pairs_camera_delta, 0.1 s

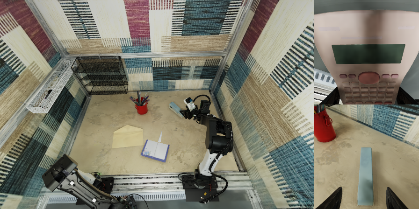R 203 36 995, -57 -22 79, 76 -52 40, 64. L -162 539 676, -2 61 80, -86 40 -33, 79. Camera 906, -2 -63 -78

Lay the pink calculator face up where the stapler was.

R: grip=+1 | L: position x=-1 y=-84 z=+0 rotation rx=-1.3 ry=-6.5 rz=-11.5 grip=-19
